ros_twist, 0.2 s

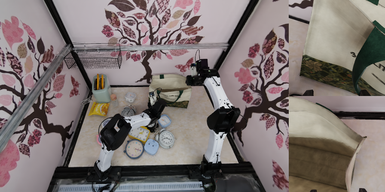R 528 -281 267, 59 5 -80, 4 -100 -3, 45. L 442 -34 162, 92 -9 -38, 4 -95 32, 49. Camera -116 60 891, 64 -1 -77, -2 -100 -1

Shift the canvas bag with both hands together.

right_twist: {linear: {x: 0.021, y: -0.007, z: -0.008}, angular: {x: -0.06, y: 0.02, z: 0.05}}
right_gripper: {position: 0.044}
left_twist: {linear: {x: 0.006, y: -0.032, z: 0.001}, angular: {x: -0.01, y: 0.00, z: -0.01}}
left_gripper: {position: 0.048}
